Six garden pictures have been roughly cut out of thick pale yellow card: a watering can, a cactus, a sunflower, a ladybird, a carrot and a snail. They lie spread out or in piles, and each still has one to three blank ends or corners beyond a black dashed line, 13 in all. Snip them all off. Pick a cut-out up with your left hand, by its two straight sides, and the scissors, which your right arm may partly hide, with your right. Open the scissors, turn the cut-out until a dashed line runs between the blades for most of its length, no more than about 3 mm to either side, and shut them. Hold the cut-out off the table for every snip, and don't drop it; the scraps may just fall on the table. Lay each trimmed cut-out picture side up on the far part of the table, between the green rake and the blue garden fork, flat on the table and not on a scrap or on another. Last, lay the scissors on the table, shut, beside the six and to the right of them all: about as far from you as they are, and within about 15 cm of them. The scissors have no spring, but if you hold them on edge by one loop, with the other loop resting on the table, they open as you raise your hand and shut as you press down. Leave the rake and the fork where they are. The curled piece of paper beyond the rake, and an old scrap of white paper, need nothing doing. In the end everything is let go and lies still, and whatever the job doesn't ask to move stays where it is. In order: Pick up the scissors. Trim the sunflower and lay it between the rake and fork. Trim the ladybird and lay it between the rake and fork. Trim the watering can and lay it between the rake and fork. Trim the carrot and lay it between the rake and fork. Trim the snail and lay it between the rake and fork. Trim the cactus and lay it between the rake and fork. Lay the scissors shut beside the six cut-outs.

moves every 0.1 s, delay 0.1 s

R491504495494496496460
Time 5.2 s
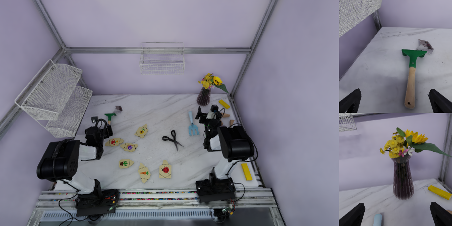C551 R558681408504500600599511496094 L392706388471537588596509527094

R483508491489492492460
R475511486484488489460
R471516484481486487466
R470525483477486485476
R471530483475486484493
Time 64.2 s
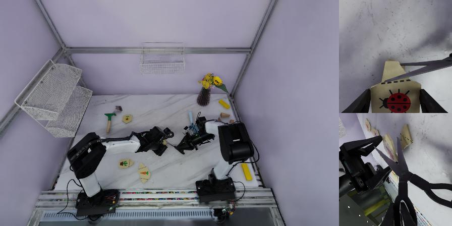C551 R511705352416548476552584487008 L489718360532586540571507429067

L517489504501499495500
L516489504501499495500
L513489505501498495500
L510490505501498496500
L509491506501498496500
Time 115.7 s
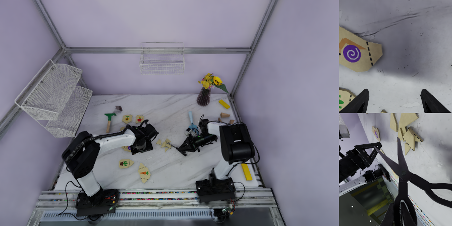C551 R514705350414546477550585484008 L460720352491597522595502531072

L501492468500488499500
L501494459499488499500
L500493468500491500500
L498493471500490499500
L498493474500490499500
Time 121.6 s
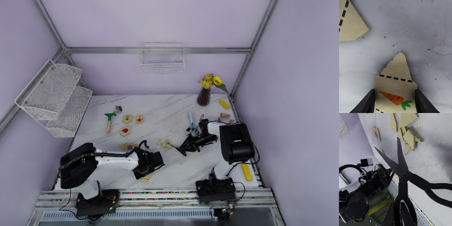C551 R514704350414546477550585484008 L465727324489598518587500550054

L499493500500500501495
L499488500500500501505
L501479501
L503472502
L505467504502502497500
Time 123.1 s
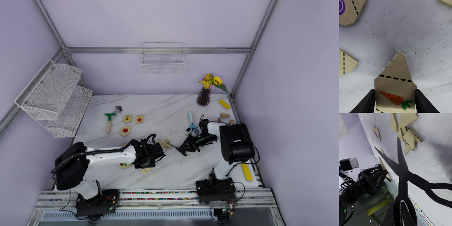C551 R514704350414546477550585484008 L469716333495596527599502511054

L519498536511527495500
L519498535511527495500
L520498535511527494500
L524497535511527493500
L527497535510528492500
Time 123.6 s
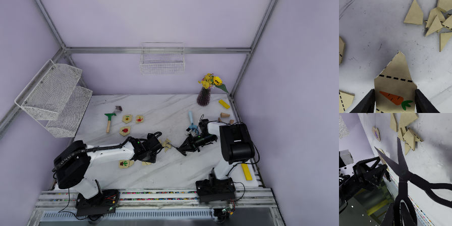C551 R514704350414546477550585484008 L472717343506594534598502480054

L536496536509522492500
L544495535507516492500
L546492533507511491500
L547487531507506490500
L541486525506503490500
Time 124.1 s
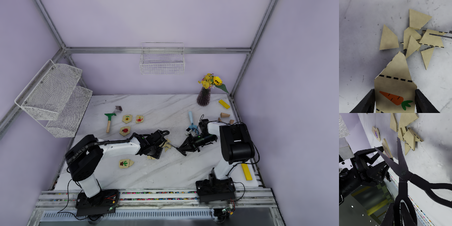C551 R514704350414546477550585484008 L481720352514593535591502459054

L538487520505502491500
L528488515505501492500
L526489509504501493500
L524489506504501493500
L524488506504500493500
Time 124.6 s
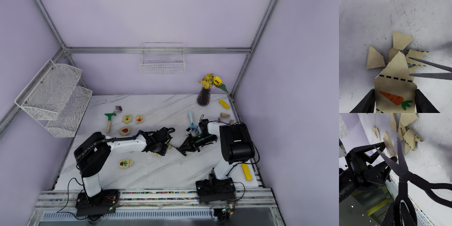C551 R514704350414546477550585484008 L489720356516592536590501457054

L522489506504499493500
L518489508504498494500
L517489508504498494500
L517489507504498494500
L519489506504498494500
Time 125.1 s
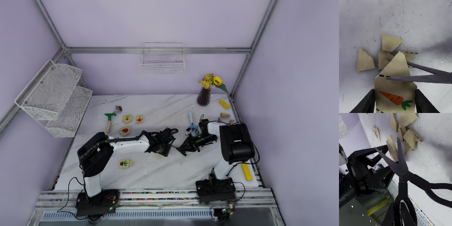C551 R514704350414546477550585484008 L493719355517592536590500456054

L517489507504498494500
L515490509504498494500
L514490509504499494500
L514490509504499493500
L514490509504499493500
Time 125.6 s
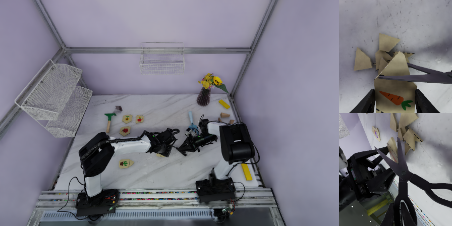C551 R514705350414546477550585484008 L494719354517592536590501457054

L514490509504499493500
L513490509504499493500
L512491507503500494500
L508495505502500496500
L505496503
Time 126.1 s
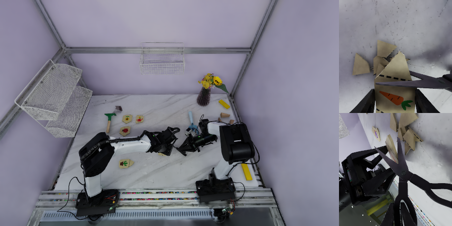C551 R514705350414546477550585484008 L496717356520590538590498457054

L501499501
L499500499
L498501498
L498501498
L498501498
L498501498
L498501498
L498501499
L498501499
L498501499
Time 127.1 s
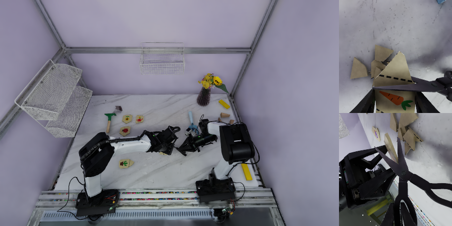C551 R514705350414546477550585484008 L498717357522589539590496457054

hold
hold
hold
R501504499504499505493
R502507499508498511493
R504510498512497516493
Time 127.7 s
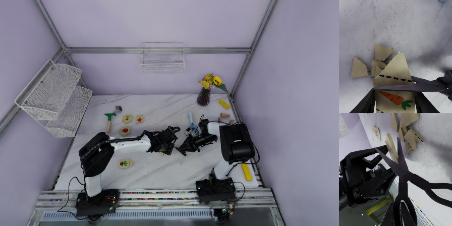C551 R514704350414545477548586486008 L497717357522590539590497457054

R504513499514497519493
R504512499516497520493
R503510498518497520493
R502513498514497513493
R501517497510496506493
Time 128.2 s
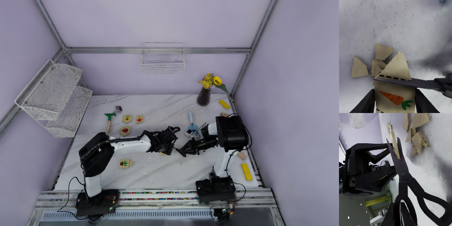C551 R515708349406527478528596499008 L497717357522590539590497457054

R501520497506496500493
R501525498506496497493 L499501498
R501520499507496496493 L499501498
R501515499507496496493 L499501498
R501508500508497498493 L499501497
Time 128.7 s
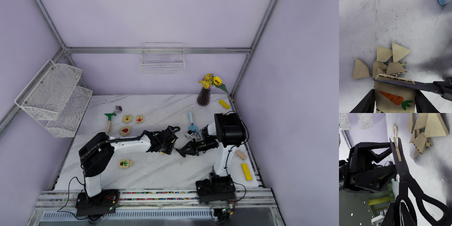C551 R515709349404521480522598498008 L497716357521589540591497458054

R501501501508498500493 L499501498
R501499501505498495493 L499501498
R502497500502498490493 L499501498
R501493501496500485493 L490503500
R500492500489502481493 L481503504
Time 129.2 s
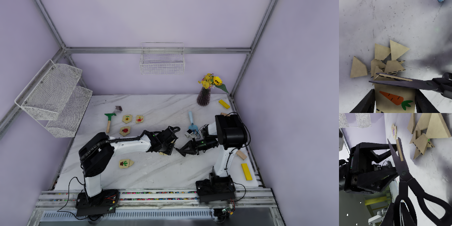C551 R515707350405525480526597502008 L497717356522590538590496457054

R501496498483502478493 L470501510
R502499498481503477493 L464495520504499498500
R503501500483503480493 L474488522506500496500
R503502500488503486493 L485485532506497496500
R504504499491502491493 L492484541505493496500
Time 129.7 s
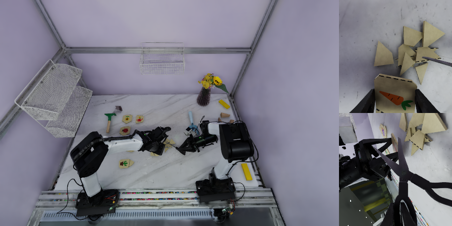C551 R514703350412541477544589490008 L483721357518592534591497460054

R504504499494502493493 L495485542504492497500
R503503499496501495493 L498485549502487498500
R503503500498500496493 L499490547499485499500
R502502500499500497493 L500495536498487500500
L500495535497484500500
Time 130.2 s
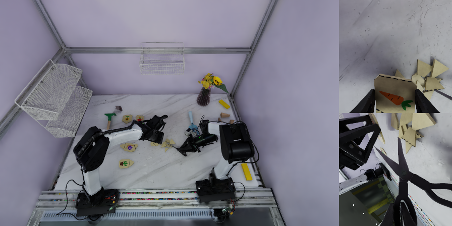C551 R515704350414544476549586484008 L483715373518591537596493471054

L501494536496481501500
L510493537496478501500
L514492533496477501500
L513497515497482502500
L510501502498487504500
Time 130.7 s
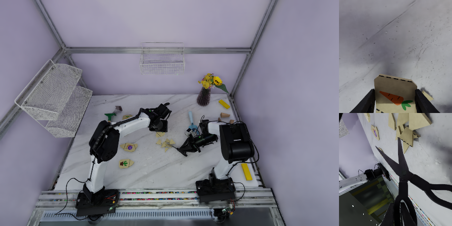C551 R515705350414546476550585483008 L489711387513593534599489493054

L508505490498492505500
L512505488500495504500
L516505485502496503500
L517505485503496503500
L513504490504497503500
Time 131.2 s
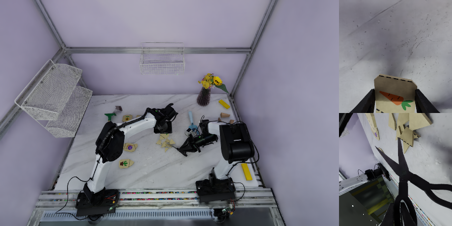C551 R515705350414546476550585483008 L495712381510595531600490500054

L511505491504497503500
L507505494504496503500
L506506494504496503500
L506506493503497503500
L504507495503497504500
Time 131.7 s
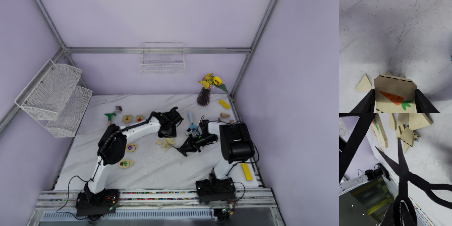C551 R515705350414546476550585484008 L500712375510595531599490500054

L502506497503497504500
L501506499504498504500
L501506499504498503500
L502506499504498503500
L502506499504498503500
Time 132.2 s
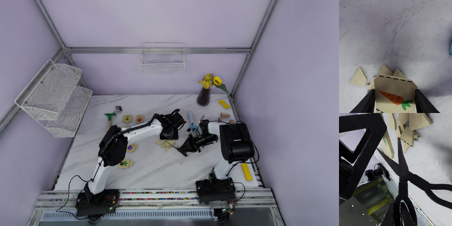C551 R515705350414546476550585484008 L502712371509595531600490501054

L502504502504498503500
L500504504504498503500
L498504506504498503500
L498504506504498503500
L498504506504498503500
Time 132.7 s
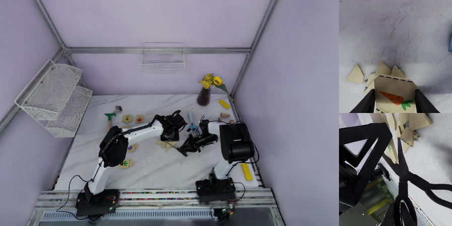C551 R515705350414546476550585484008 L503713370509595531600490501054

L498504506504499503500
L499504505504499503500
L500503504503499502500
L501502503
L502499503
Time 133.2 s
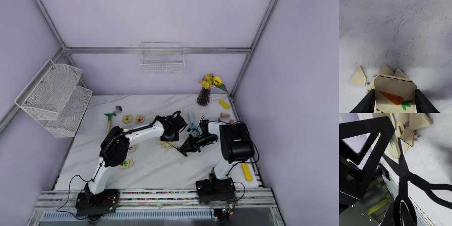C551 R515705350414546476550585484008 L502714371505594533600494502054

L502499502
L501499501
hold
hold
hold
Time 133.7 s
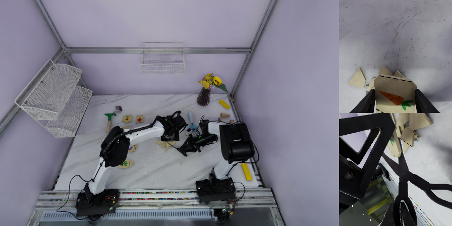C551 R515705350414546476550585484008 L503714371505594535600493502054

hold
R501503500505499506493
R502506500509499512493
R503510498512498516493
R504514496512498519493
R504513496513497520493
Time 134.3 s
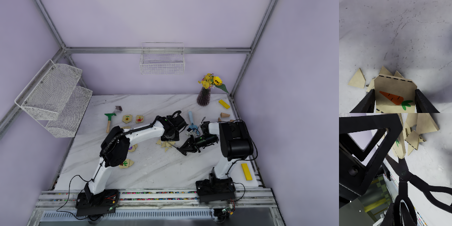C551 R516705350410539478541591492008 L503714371506593535600493503054

R504513494515497521493
R502514492510497514493
R501516492506497506493
R500518492504496500493
R500521492501496497493
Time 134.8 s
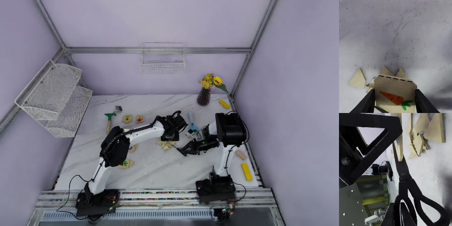C551 R517710350405524480523597506008 L503714371505594535600493503054

R499513492498497498493
R499505493497498499493
R500497494497500500493
R500490495497501502493
R501487494493501498493
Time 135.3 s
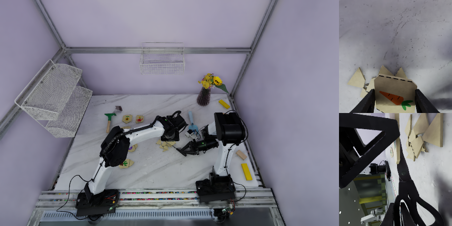C551 R516711351405524480522597510008 L503714371506594534600493503054

R501486493489502493493
R500487493483503486493 L493498508
R499490493480504481493 L486496516499500500500
R500495493478504479493 L477496524
R501500493477505479493 L470495533
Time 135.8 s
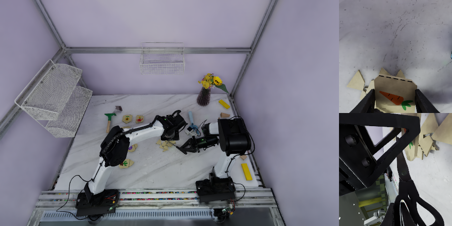C551 R515704351407532480532595504008 L502714373506594534600492503054

R502503494478505480493 L471494534
R503505495483504485493 L469494528499502500500
R504506496488503489493 L468494522498503500500
R504507495491502492493 L464494519498503500500
R504507494493501494493 L474492512499503500500
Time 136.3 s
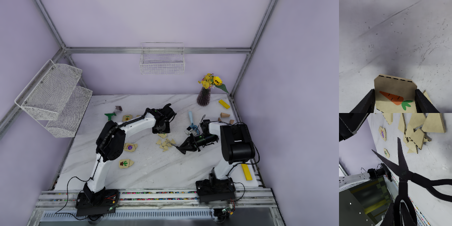C551 R515703351412542479545589489008 L488716384503595530600495506054

R503506495494500495493 L474488510500503499500
R503506495495500495493 L471485509500503499500
R502505495496500496493 L464486509499503500500
R502504497497500497493 L471486511
R501502498 L469488511500502500500
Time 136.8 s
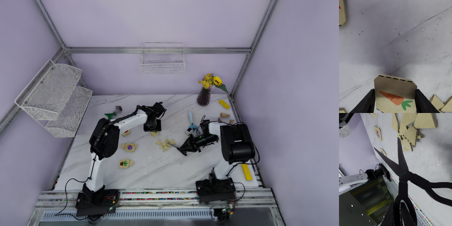C551 R516704350414545477549586485008 L474716387501597525600497506054

R501501498 L467490508499503500500
L461491507498503501500
L471489507
L470489508499502500500
L468490508499503500500
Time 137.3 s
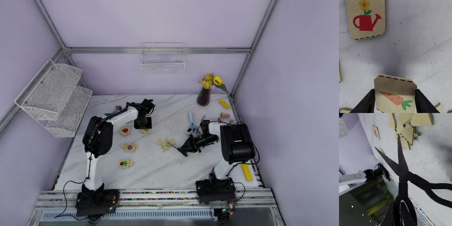C551 R516704349414546477550585484008 L460717390499598521600500507054

L472490506499503500500
L472497506498503499500
L477503504498503498500
L486504502499504498500
L492508502500503497500
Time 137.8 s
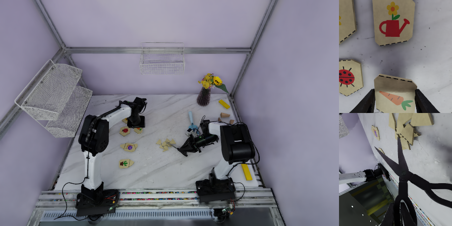C551 R516704349414546477550585484008 L449719391499599516600500506054

L499508505501503497500
L502510506502503496500
L501506507503502497500
L500508507502501498500
L500508507
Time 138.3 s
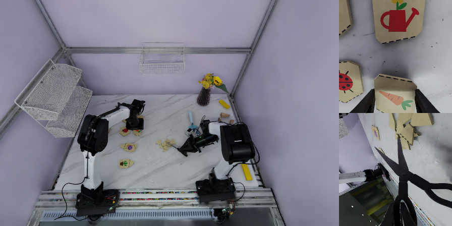C551 R516704349414546477550585484008 L448723390501599514600499503054

L500509507
L500510506
L499511505
L500512506502500500500
L500511505502499501500
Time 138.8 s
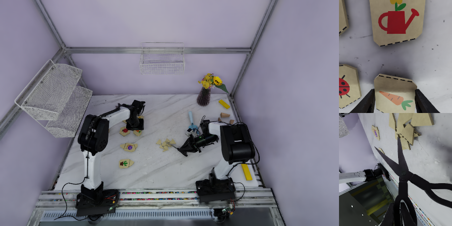C551 R516704349414546477550585484008 L448724391502599516600498503054

L499510506502499502500
L499507507503499503500
L498505507503498503500
L499504505502499502518
L500504504502499502518
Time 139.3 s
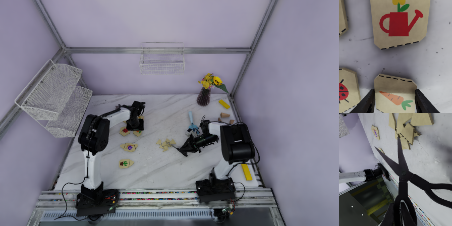C551 R516705349414546476550585484008 L447726392500599517600499503057

L500504504501499502512
L500504503
L501504502
L501501502
L501500502
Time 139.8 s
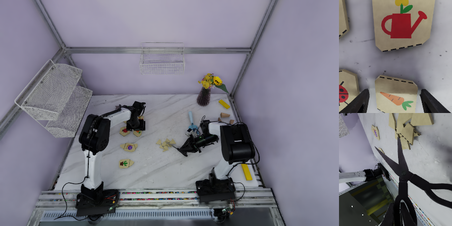C551 R516705349414546476550585484008 L447727392498598518600501504071

L501501502
hold
hold
hold
hold
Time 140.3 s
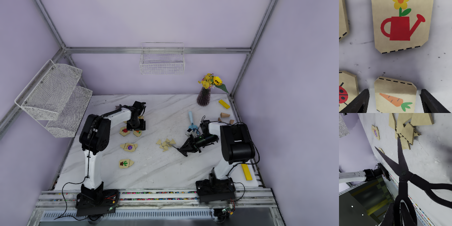C551 R516705349414546476550585484008 L447727393498598518600501504071

hold
L500494500
L500489499
L500480499
L500471498
L499463498
L499459497500501499500
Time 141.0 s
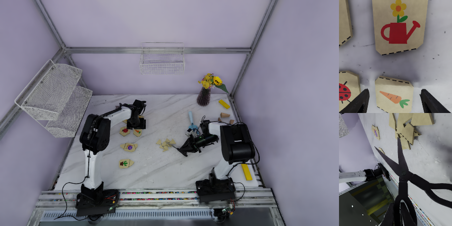C551 R516704349414546476550585484008 L448724394498598518600501504071

L497461491501509499500
L496464485502517499500
L495471481503523498500
L494478479503527497500
L495485480503529497500
